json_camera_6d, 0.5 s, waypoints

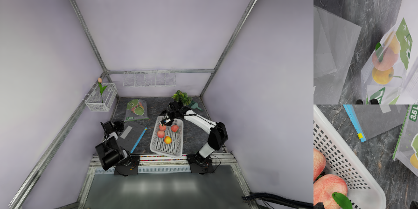R 52 141 797, -69 43 59, -48 -87 6, 90. L -338 178 881, 17 -33 93, -8 -94 -32, 7. Camera 884, 0 -64 -77
{"right": {"position": [0.052, 0.141, 0.797], "rotation": [-0.538, 0.240, -0.808, -0.484, -0.873, 0.063], "gripper": 0.090}, "left": {"position": [-0.338, 0.178, 0.881], "rotation": [-0.982, 0.023, 0.188, -0.083, -0.944, -0.318], "gripper": 0.007}}

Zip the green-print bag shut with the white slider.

{"right": {"position": [0.091, 0.162, 0.815], "rotation": [-0.685, 0.292, -0.668, -0.583, -0.770, 0.261], "gripper": 0.091}, "left": {"position": [-0.366, 0.154, 0.932], "rotation": [-0.993, 0.079, 0.085, -0.106, -0.918, -0.383], "gripper": 0.000}}
